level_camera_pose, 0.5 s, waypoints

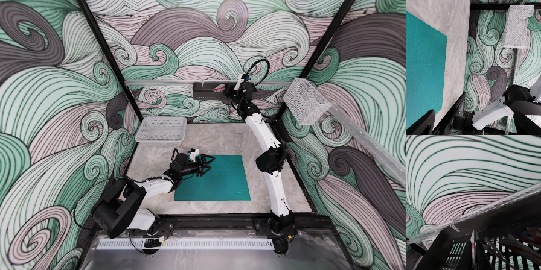R 144 387 715, -32 -3 95, 76 60 27, 6. L 46 630 328, 92 20 34, 18 -98 8, 90. Camera 800, 0 76 65, 100 0 0
R536597429468497595576560527006 L511657332592520534518402508090

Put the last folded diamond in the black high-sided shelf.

R536596428468497595576559527016 L512657332592520534518402509091
